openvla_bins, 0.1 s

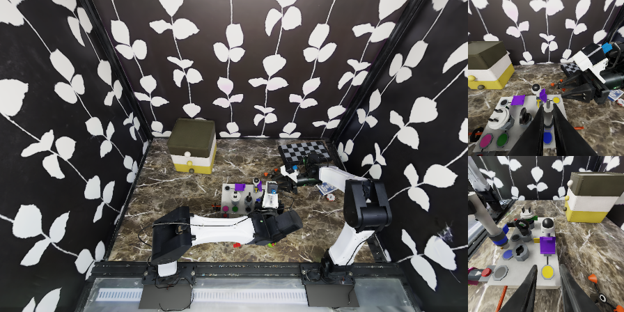R 185 123 863, -95 18 26, 3 -77 63, 33. L 126 146 748, 5 -55 83, 100 7 -2, 14. Camera 886, 1 -63 -77

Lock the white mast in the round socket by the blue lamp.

128 128 128 128 128 128 95 128 127 130 128 128 128 0
